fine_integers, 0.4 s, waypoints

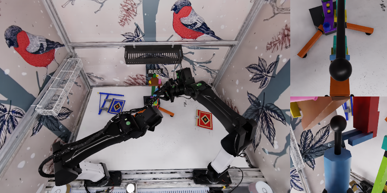R 360 -3 319, 22 84 -50, -25 -45 -86, 16. L 234 47 277, 68 -21 -70, -31 -95 -1, 16. Camera -126 65 876, 65 -1 -76, -2 -100 -1
36021,-264,31935,-20557,4039,-818,1607,23411,4700,27701,27613,-4418,11688,1610

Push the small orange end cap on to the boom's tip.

36059,-377,31556,-20497,4005,-883,0,23410,4673,27759,27596,-4530,11646,0
